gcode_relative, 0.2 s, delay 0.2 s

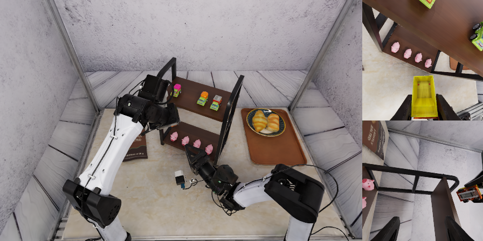R 318 56 205, 78 61 13, -21 6 98, 59. L 362 112 333, 50 -40 -77, -4 -90 44, 28. Camera -147 86 893, 67 0 -74, -1 -100 0

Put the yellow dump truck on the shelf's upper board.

T1 G91 G1 X-0.1 Y-0.1 Z-0.4 A-0.2 B0.0 C-0.1 S59.3
T2 G91 G1 X27.7 Y-13.2 Z11.9 A5.8 B-8.3 C-4.6 S15.2
